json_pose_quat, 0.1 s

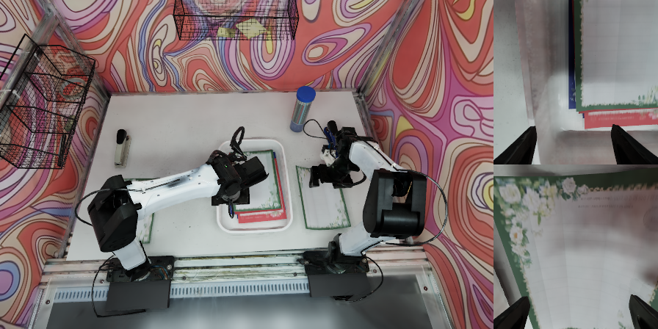R 249 -299 59, -2 18 -98, 1 -98 -18, 90. L 194 21 110, 22 1 -97, 2 -100 0, 66. Camera -128 -10 900, 49 -3 -87, -3 -100 1
{"right": {"position": [0.249, -0.299, 0.059], "rotation": [0.092, -0.996, -0.004, 0.008], "gripper": 0.090}, "left": {"position": [0.194, 0.021, 0.110], "rotation": [0.003, -0.994, -0.008, -0.113], "gripper": 0.066}}

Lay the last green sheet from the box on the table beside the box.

{"right": {"position": [0.239, -0.264, 0.109], "rotation": [0.067, -0.997, -0.006, -0.033], "gripper": 0.091}, "left": {"position": [0.263, -0.014, 0.112], "rotation": [-0.061, -0.997, -0.007, -0.050], "gripper": 0.091}}
